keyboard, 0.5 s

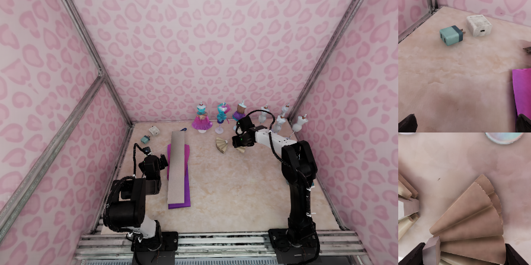R 228 826 602, -9 90 42, 98 1 19, 71. L -277 804 485, -28 47 84, 93 -8 35, 93. Camera 878, -2 77 64, 100 2 0

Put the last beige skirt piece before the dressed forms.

R> f2 x2
